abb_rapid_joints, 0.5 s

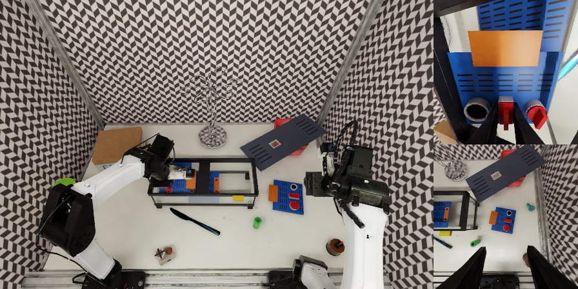R joints -17 57 71 -69 -10 -14, 235 -345 269, 58 1 -82, 0 -100 0, 65. L joints -25 96 71 -45 -1 68, 344 148 112, 31 -13 -94, -95 2 -31, 20. Camera -119 -37 889, 63 0 -78, 0 -100 -1
T_ROB_R: MoveAbsJ [-16.9,56.9,70.8,-69.3,-10.3,-14.0], vmax, fine, tool0;
T_ROB_R: g_MoveTo 65.4;
T_ROB_L: MoveAbsJ [-25.2,96.1,71.2,-45.1,-1.0,67.6], vmax, fine, tool0;
T_ROB_L: g_MoveTo 19.7;

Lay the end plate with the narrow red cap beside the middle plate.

T_ROB_R: g_MoveTo 65.8;
T_ROB_L: MoveAbsJ [-23.3,105.1,81.0,-56.4,4.6,68.4], vmax, fine, tool0;
T_ROB_L: g_MoveTo 0.0;
